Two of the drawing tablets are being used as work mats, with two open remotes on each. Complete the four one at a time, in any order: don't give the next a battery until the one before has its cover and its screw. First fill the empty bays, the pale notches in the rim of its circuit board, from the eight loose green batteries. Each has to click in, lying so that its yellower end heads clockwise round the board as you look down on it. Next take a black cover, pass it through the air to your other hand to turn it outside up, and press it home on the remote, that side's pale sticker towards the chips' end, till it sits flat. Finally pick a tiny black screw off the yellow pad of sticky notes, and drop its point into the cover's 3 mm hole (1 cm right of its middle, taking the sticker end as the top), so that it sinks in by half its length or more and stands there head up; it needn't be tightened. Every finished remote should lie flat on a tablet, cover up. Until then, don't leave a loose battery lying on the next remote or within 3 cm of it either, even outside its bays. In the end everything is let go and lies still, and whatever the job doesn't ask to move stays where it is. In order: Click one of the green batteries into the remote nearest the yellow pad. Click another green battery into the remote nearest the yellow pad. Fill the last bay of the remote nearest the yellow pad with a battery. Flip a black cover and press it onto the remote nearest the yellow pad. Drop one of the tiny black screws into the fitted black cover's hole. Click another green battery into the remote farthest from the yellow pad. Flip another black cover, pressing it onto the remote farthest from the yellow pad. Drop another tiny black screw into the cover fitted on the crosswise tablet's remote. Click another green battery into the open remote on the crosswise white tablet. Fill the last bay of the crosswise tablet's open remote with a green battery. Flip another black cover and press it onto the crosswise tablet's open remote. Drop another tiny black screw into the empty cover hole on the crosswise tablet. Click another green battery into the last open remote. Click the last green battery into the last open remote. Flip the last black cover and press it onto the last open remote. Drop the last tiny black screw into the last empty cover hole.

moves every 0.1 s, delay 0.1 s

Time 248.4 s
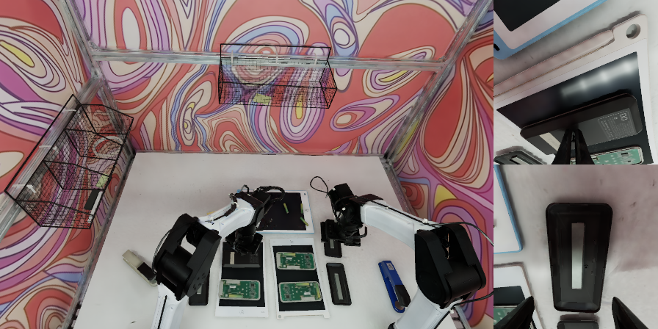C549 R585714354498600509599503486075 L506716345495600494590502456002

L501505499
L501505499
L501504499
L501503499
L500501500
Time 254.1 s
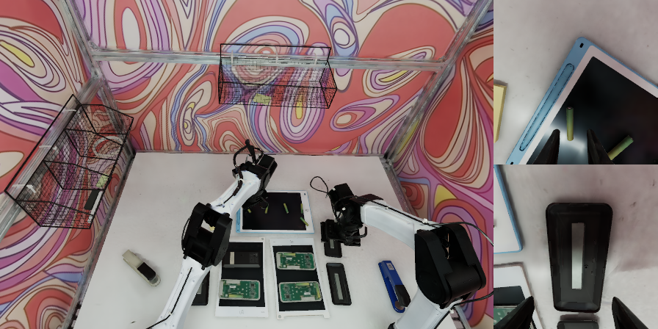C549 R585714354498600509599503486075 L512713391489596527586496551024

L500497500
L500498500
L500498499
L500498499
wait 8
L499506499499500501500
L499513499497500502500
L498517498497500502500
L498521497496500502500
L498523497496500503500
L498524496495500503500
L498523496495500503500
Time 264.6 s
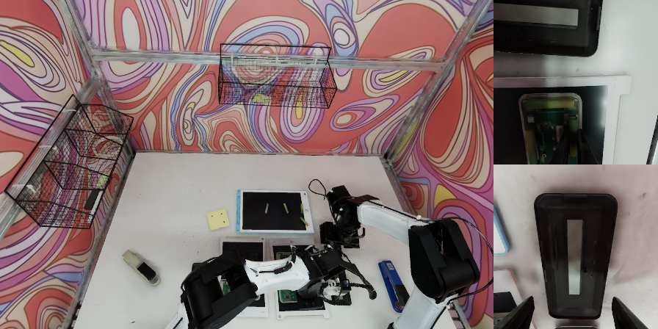C549 R585718353499600504599501485075 L556719311526597500503499400006

R501509496497500499500 L498499500500500501511
R501506498 L497498499500500501508
R501504498 L497495500501500500500
R501504498 L497490500501500499500
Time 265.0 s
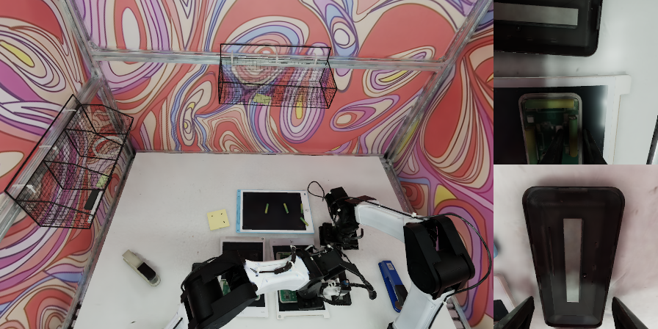C549 R585720353500600502599500485075 L556719311526597500503499400017

R501503498 L498484500502500497500
R501503498 L499475500503500495500
R501503498 L501467501504500493500
R500503498 L510454504499496479540
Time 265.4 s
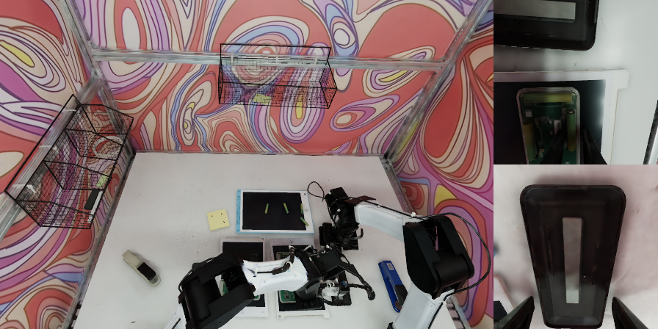C549 R585721352500600502599500485075 L555717310526596500503500400017

R500502498 L518447506494493466540
L504438515490490455540
L491429530489487448524
L478423540492488444514
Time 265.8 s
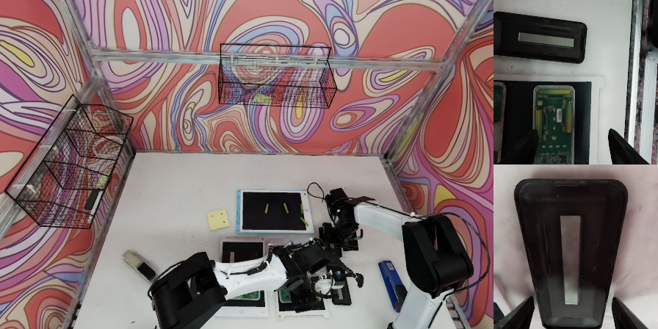C549 R585721352500600501599500485075 L553707311551586497508492401071

L475418542496492442500
L474420539503498444500
L471423537508502448500
L470428533513506454500
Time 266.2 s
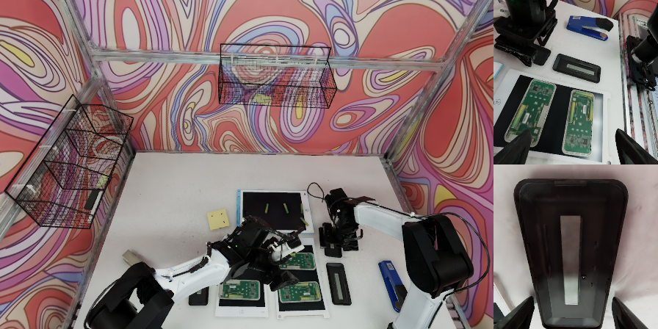C549 R585721352500600501599500485075 L540691325586551504517478404079

L469430530517508458500
L470438526520509465500
L471448523521509472500
L477464517519509480500
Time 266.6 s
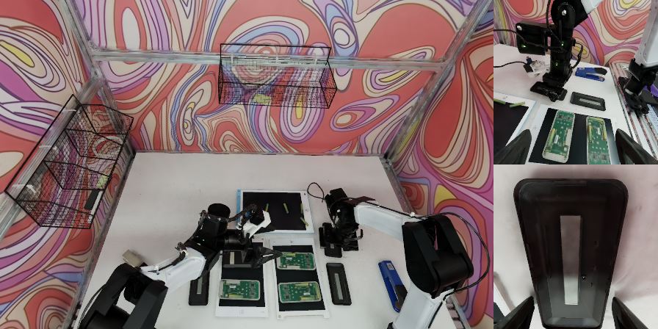C549 R585721352500600501599500485075 L528677338599515508510484402079

L481474512516508486500
L489481505513506490500
L493486503510504493500
L496489501507503496500
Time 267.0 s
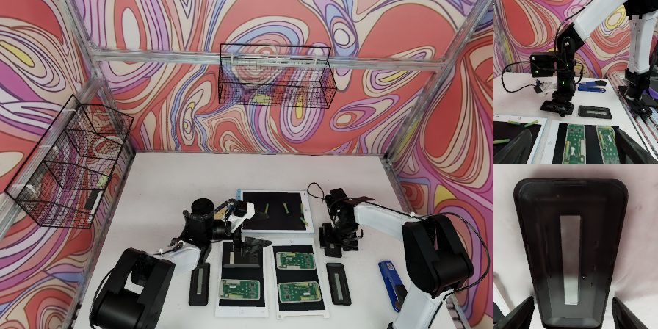C549 R585721352500600501599500485075 L523672343600501503503495400079

L496492501504501497500
L497494503503500498500
L497495504
L497497504
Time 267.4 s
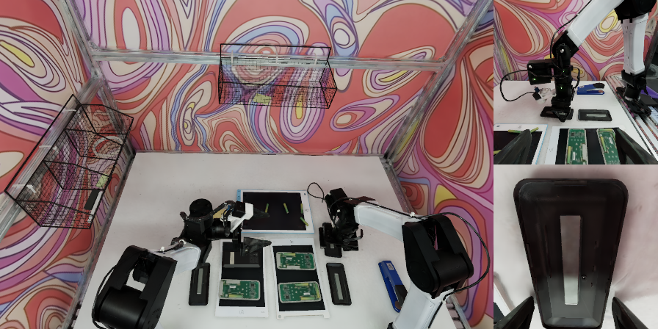C549 R585721352500600501599500485075 L523670342600498500500499400079

L497497504
L497498504
L498499503
L499499502
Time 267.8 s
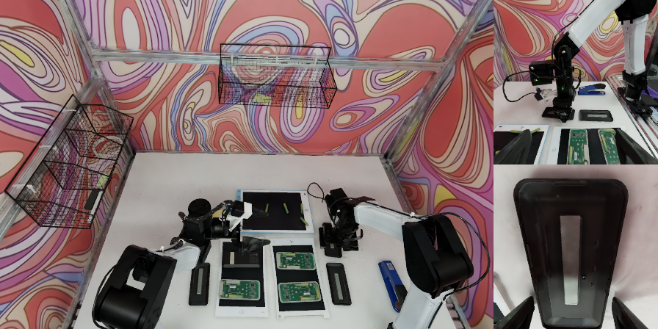C549 R585721352500600501599500485075 L523670343600498501501500400079

hold
hold
hold
R500500500500500500460
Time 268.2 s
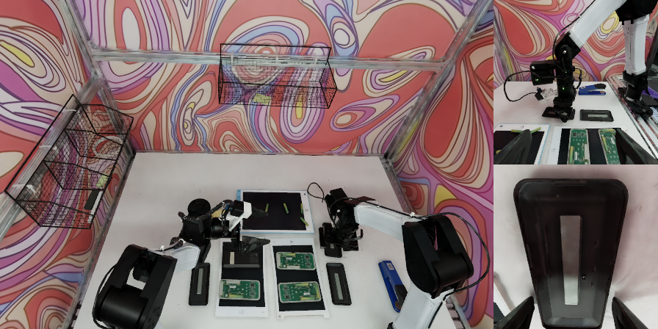C549 R585721352500600501599500485075 L522670343600497501501499400079

R500500500500500500460
R501500500500500500460
R500500500500500500460
R500500500500500500460
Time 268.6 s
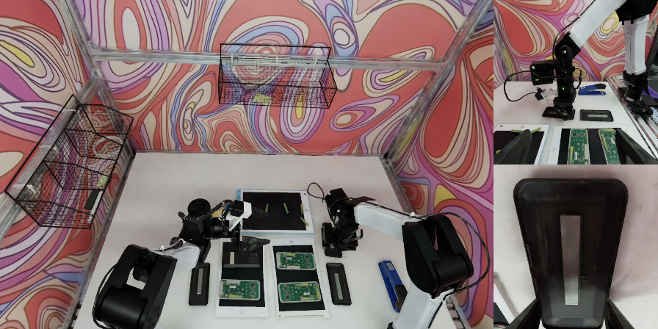C549 R585721352500600501599500485058 L522670343600497501501499400079

R497484500501498501490
R494469499502496502490
R476447503514489518490
R457427509528483534490
R447420508539476544490
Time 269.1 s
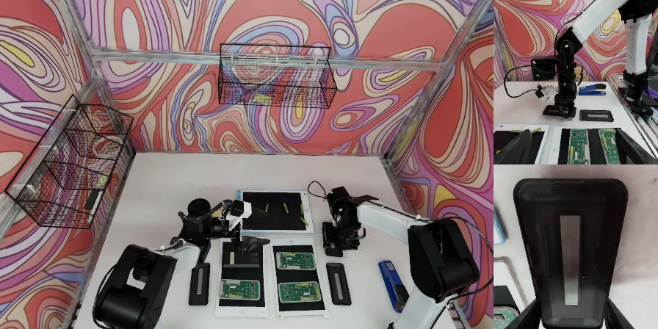C549 R583715351494600505599507489058 L523669343600497501501500400079

R445425505543471546490
R447437504544468543490
R448442504546466540490
R450444504547465536490
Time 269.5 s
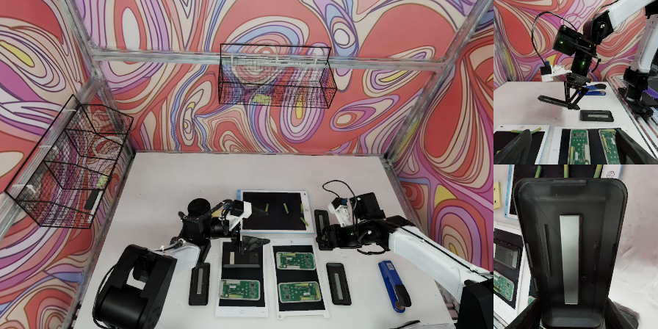C549 R571698348451581532587545521058 L523669343600497501501500400079

R452441503548465534490
R456442503548467530490
R459444501547469528490
R462447499545471524490
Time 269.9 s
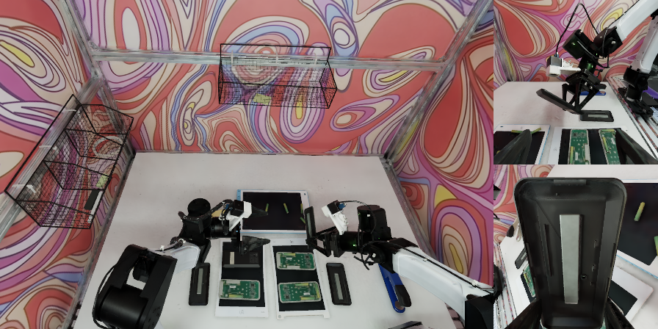C549 R559691346421550536560554559058 L523669343600497501501500400079

R464451497543472522490
R464456494542473520490
R465459491541473518490
R465464490540474517490
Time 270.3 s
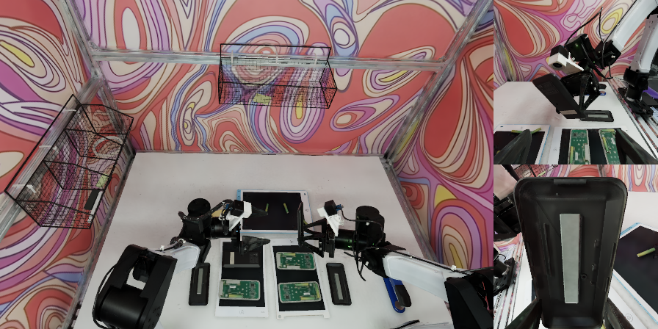C549 R549684346406523527534541585058 L523669343600497501501500400079

R466467489539475516490
R466472491535478514490
R466473495532481512490
R470472498526486510490
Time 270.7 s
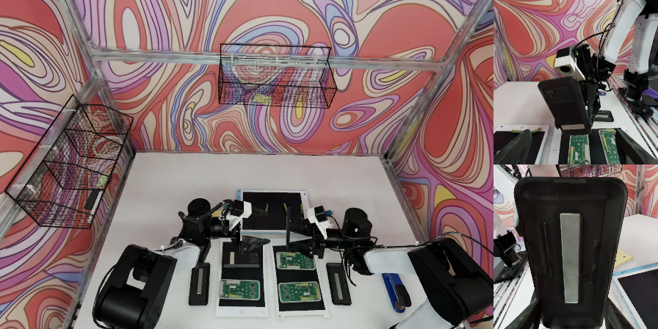C549 R539683344401508509510523597058 L523669343600497501501500400079

R474474498520491508490
R484478498515495506490
R491483500511497505490
R496486503509499504490
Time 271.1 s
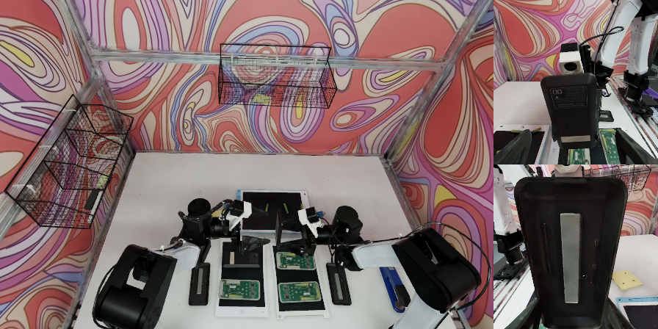C549 R532680342400502500500510600058 L523669343600497501501500400079

R496487503508499503490
R497487503507499503490
R497487503507499503490
R497489502506499503490
